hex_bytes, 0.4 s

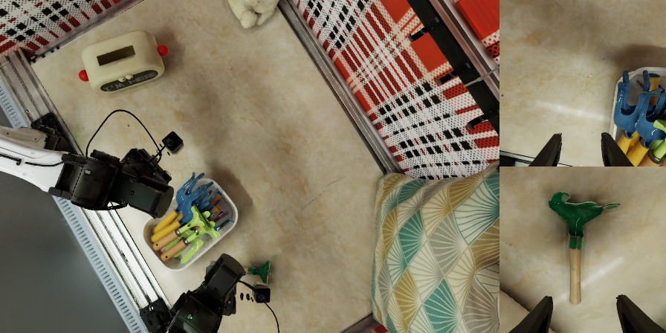R -47 810 -238, 26 97 -5, -4 -4 -100, 59. L -209 731 39, 18 97 19, 70 1 -72, 35. Camera 892, 0 100 6, 100 0 0

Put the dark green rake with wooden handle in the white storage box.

7D97DB9AB7FF80A8185128616EF9BB7FB7F2804952
